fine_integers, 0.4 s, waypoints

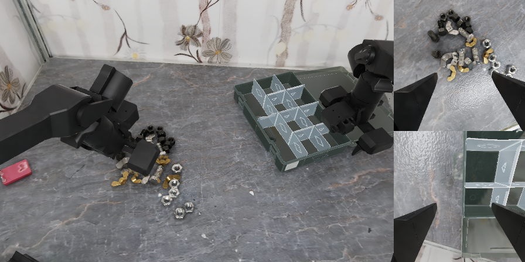R 406 -315 83, -1 0 -100, 91 42 -1, 86. L 287 188 120, 33 -13 -93, -38 -92 0, 86. Camera -120 2 701, 64 5 -76, 8 -100 0
40634,-31486,8277,-16828,-26443,40,8600,28734,18756,12045,29658,-5913,5467,8600

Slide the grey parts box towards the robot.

40614,-31488,8258,-16828,-26443,41,8600,28347,18639,11554,29638,-6094,5283,8600
